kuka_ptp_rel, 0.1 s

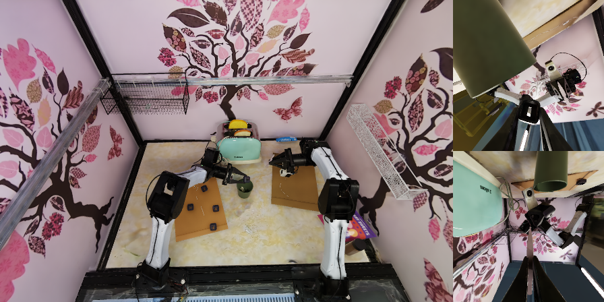R joints 2 138 125 -78 -80 90, 461 -125 210, -3 98 -19, -100 -3 1, 9. L joints -18 126 82 1 75 -110, 405 2 140, -11 -97 -19, 86 -19 48, 31. Camera -85 39 907, 65 5 -76, 8 -100 0

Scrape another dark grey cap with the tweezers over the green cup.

R: GRIP(0.0)
L: PTP_REL {A1 -0.11, A2 0.48, A3 1.11, A4 -4.00, A5 0.94, A6 2.64}
L: GRIP(19.8)
